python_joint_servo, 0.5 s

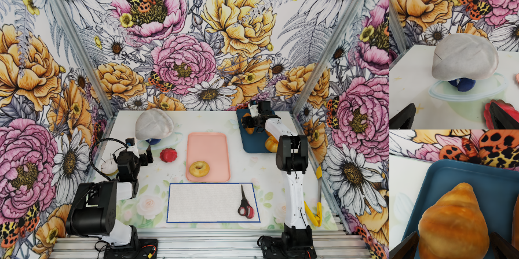R joints 1 147 121 -22 -7 -8, 649 -274 35, 67 13 -73, 20 -98 1, 89. L joints 3 88 22 50 3 -3, 399 319 120, 96 1 -27, 3 -100 6, 93. Camera -131 53 886, 65 0 -76, 0 -100 -1
right.servo_j([0.010, 2.566, 2.113, -0.375, -0.127, -0.145])
right.gripper.move(0.089)
left.servo_j([0.058, 1.532, 0.388, 0.877, 0.046, -0.044])
left.gripper.move(0.093)

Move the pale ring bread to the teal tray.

right.servo_j([0.005, 2.375, 2.006, -0.478, -0.140, -0.161])
right.gripper.move(0.085)
